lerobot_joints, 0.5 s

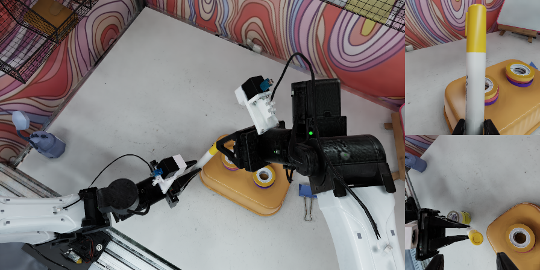R joints 33 110 113 -66 -38 -7, 323 26 255, -1 71 -70, 76 -46 -47, 46. L joints -47 74 11 52 -16 -2, 268 85 136, 85 -50 -19, -51 -86 0, 15. Camera 142 -12 742, 32 18 -93, 47 -88 -1
{"right_j1.pos": 33.2, "right_j2.pos": 110.2, "right_j3.pos": 113.5, "right_j4.pos": -65.6, "right_j5.pos": -37.5, "right_j6.pos": -7.3, "right_grip.pos": 50, "left_j1.pos": -46.6, "left_j2.pos": 73.6, "left_j3.pos": 11.1, "left_j4.pos": 52.0, "left_j5.pos": -16.0, "left_j6.pos": -1.8, "left_grip.pos": 16}

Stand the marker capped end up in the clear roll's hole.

{"right_j1.pos": 33.4, "right_j2.pos": 111.8, "right_j3.pos": 112.9, "right_j4.pos": -65.4, "right_j5.pos": -39.4, "right_j6.pos": -7.6, "right_grip.pos": 50, "left_j1.pos": -46.8, "left_j2.pos": 74.3, "left_j3.pos": 10.4, "left_j4.pos": 53.6, "left_j5.pos": -16.2, "left_j6.pos": -1.9, "left_grip.pos": 9}
